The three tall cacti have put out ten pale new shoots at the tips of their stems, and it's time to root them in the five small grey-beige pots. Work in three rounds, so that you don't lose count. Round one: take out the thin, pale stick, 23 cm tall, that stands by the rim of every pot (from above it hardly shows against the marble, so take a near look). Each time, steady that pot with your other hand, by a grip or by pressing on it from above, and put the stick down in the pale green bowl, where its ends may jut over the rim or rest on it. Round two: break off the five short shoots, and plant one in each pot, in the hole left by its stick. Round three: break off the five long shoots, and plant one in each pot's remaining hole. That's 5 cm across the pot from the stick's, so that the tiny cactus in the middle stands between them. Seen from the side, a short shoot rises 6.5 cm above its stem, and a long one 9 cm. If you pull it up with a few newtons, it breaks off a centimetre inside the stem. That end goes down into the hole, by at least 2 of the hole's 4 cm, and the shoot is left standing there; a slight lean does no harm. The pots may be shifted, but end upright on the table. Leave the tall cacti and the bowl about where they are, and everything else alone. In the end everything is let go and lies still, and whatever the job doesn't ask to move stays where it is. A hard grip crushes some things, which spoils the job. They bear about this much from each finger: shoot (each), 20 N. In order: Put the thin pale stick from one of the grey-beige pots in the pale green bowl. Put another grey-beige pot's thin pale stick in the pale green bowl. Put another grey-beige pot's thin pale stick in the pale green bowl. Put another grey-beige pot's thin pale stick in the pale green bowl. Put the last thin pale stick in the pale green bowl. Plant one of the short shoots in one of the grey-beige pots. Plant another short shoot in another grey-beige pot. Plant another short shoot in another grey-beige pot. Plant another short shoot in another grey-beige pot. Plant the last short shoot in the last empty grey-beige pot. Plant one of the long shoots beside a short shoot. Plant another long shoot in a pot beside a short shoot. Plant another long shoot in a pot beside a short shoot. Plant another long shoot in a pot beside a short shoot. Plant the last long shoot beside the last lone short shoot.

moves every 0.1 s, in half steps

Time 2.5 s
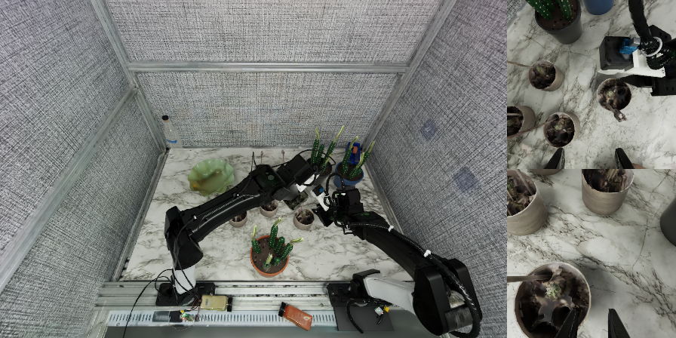C550 R566693359462572558578492562025 L540654349541581542555515418041

L540504460488512505500
L514500483495504503500
L504496493
L501504496
L501506496
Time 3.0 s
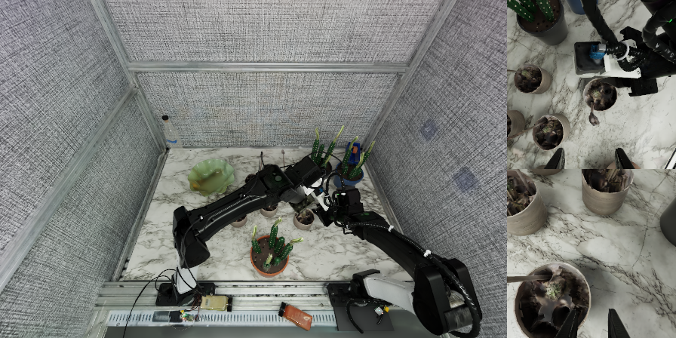C550 R566693359462572558578492562025 L543654346541582539552514416041

L501506496
L501506496
L503506497
L503504497
L503502499
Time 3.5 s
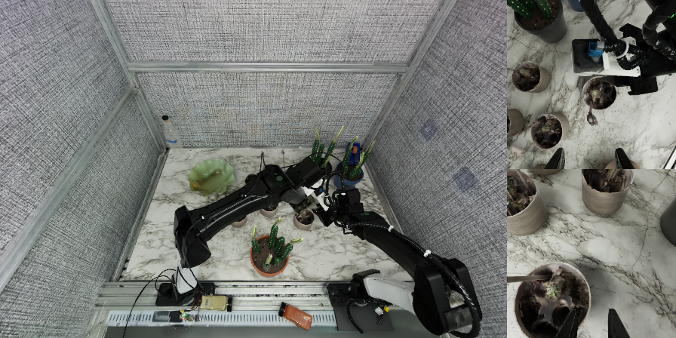C550 R566693359462572558578492562025 L543654346541583538552513416041

hold
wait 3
R496498511506502502500
R493496523510502503500
R485508533510504503500
R481520538507504504500
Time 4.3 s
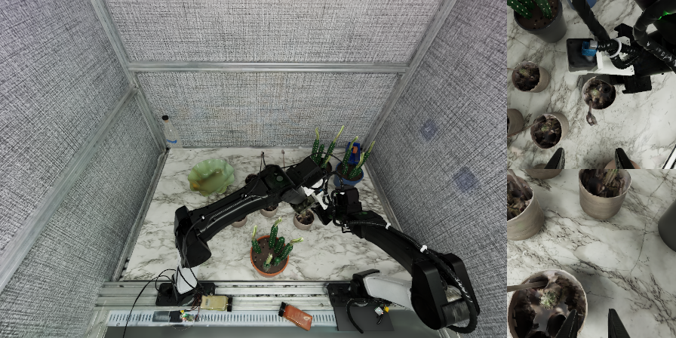C550 R565694362462571559578491561025 L543654346540583538552513416041

R479534531
R484542522503502503500
R490540511
R497544501502502501500
R500534494498502499500
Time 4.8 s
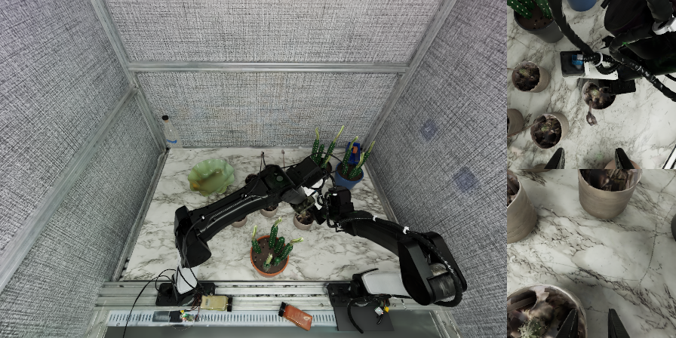C550 R563702365462571558578492562025 L543654346540583538552513416041

R501526492496502499500
R501516492
R501516492
R502514492
R502514492
R501514492
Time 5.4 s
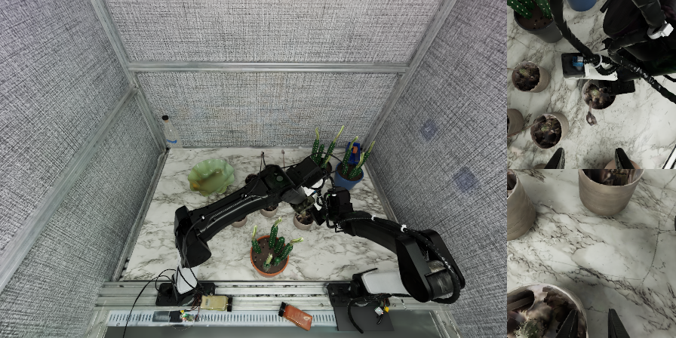C550 R563703365462572558578492562025 L543654345540583538552513416041

R502514492
R502512492
R502508494
R501504498
hold
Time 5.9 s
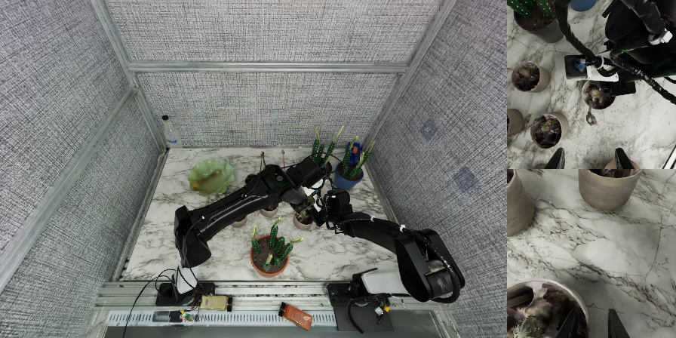C550 R563704364462572558579492561025 L543654345541583538552513416041

hold
R499500497500500500495 L508508507
R499500497500500500495 L517516514501500496500
R501498498500500500490 L523532520
R502498501500500500490 L527546526
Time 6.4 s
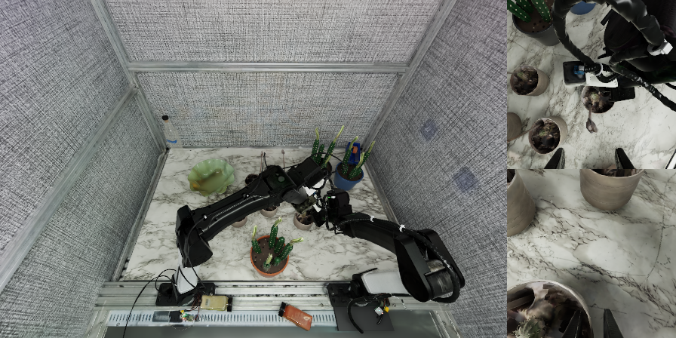C550 R562705364462572558579492561015 L546656346542582538552513416041

R502498501500500500492 L529560526
R504498501500500500494 L531566529
R504496501501500498495 L526558529
R502496501501500498495 L522548528
R500498500501500498495 L510534520502500501500
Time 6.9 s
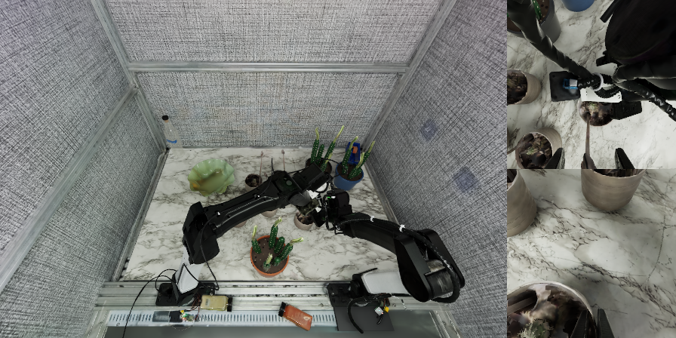C550 R562705364462572557579493561007 L550665350542583538552512416041

R501498503501500498495 L502526513501500504500
R503498503500500500505 L498520508
R502498501 L496516507
L496512507501502504495
L494510506501502503495
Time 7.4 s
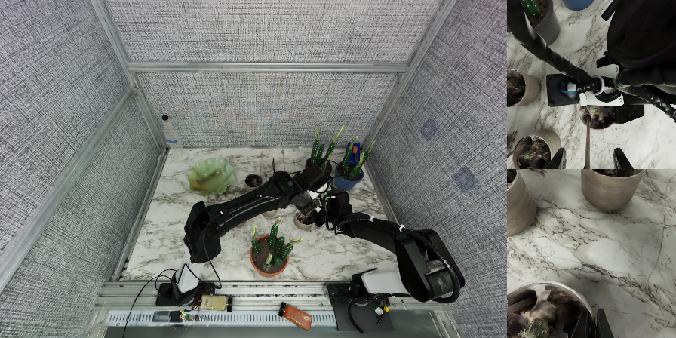C550 R562705364462572557579493561007 L551667351541583538552512415038

L494508506501500503490
L496508505499500502490
L497506501499500502490
L500506500499500502490
L500506500500500500490
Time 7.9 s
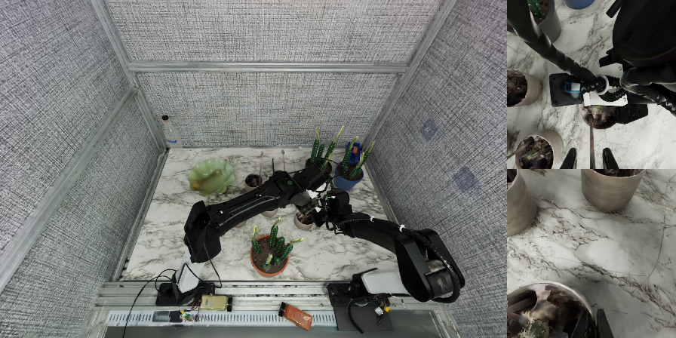C550 R562705364462572557578493562007 L551668351541583538552513415022

L500504500500500500490
L500502500500500500491
L500496500500500500493
L502496501501500498495
L502496501501500498495
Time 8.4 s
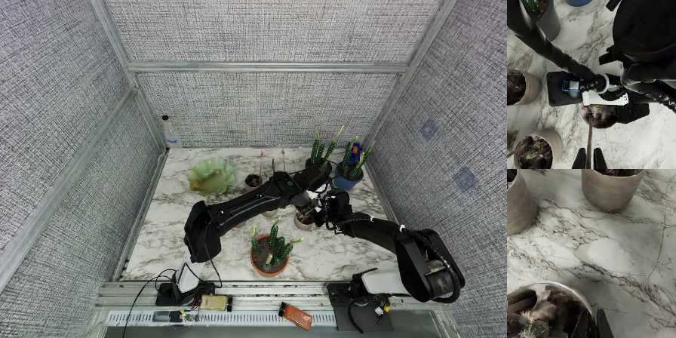C550 R562705364462573557578492562007 L550669351540584537552513415007

L500496500500500500495
L500496500501500498495
L502496501501500498505
L499494497500500500500
L495492496499500502500
L492484493499500504500
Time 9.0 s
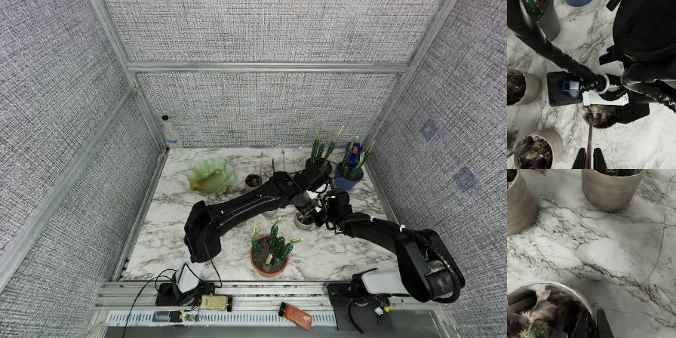C550 R562705364462573557578492562007 L550669351540584537552513415007

L489476490496500505500
L485466487495500509500
L485464482494500511500
L481460479494500513500
L478460476494498513500
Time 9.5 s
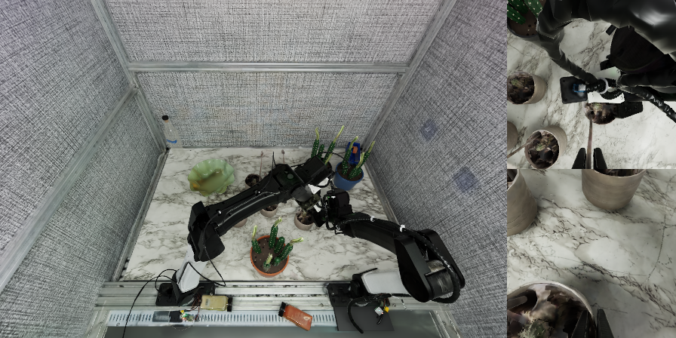C550 R562705364462573557578493562007 L550659351540584537551513415007

L481456479494498511500
L485456481496498507500
L494460486499498504500
L498466487500498500500
L498484487
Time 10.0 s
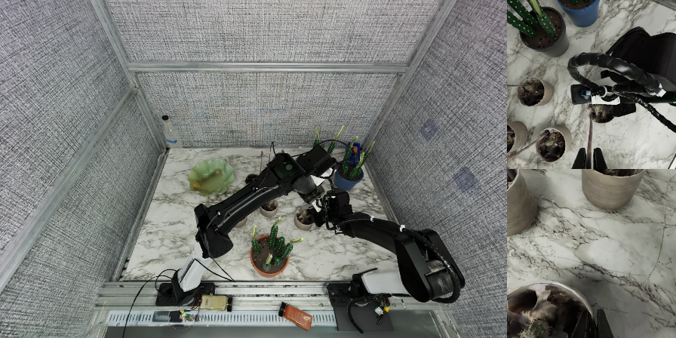C550 R562705363462573557578493562007 L550648351542582538552513415007

L494498486
L494506487498498506500
L495508488
L497506489
L497506489
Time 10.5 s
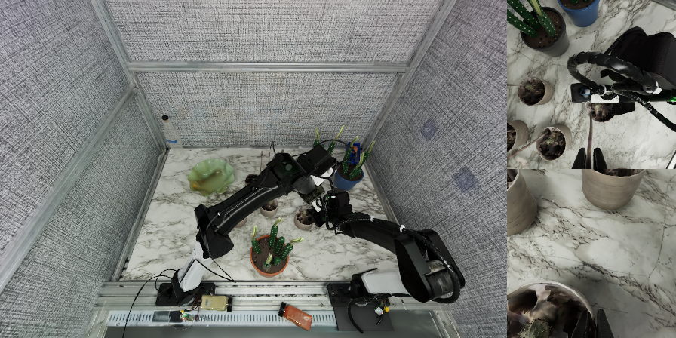C550 R562705363462573557578493562007 L550648350541583538552513415007

L496506492
L497504497
L496504499
hold
hold
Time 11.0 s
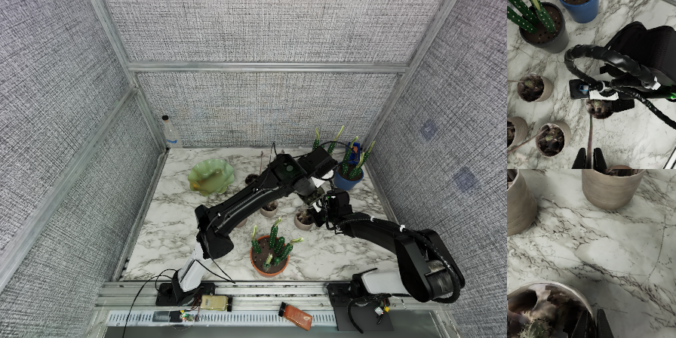C550 R562705363462573557578493562007 L550649349540583538552514416007

hold
hold
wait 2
L502496501
L502494501
L502494501
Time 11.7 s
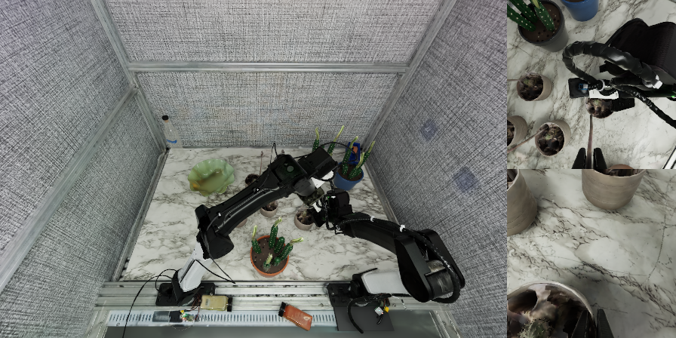C550 R562705363462573557578493562007 L550650349539584538552514416007

R501498498500500500518 L495466503511504491500
R501496496498500499518 L486436504521508486500
R502484492496500499512 L454404498535512482500
R504476487492500498500 L430366490545516477500
R507456485492502498500 L405340482552520475500
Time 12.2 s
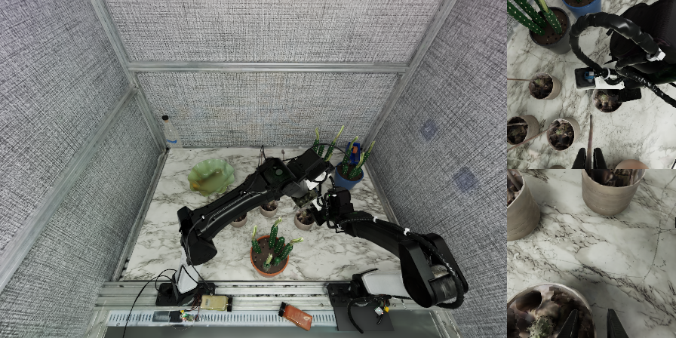C550 R562700364461572558578492562023 L542643347543579544548521415007

R510446482490504497500 L397330481557520472500
R491444489494506500500 L399342482557522474500
R470448495496508501500 L402360483555522478500
R416458498499504508500 L410374500555522478500
R370460500504496514500 L415382510558522477500
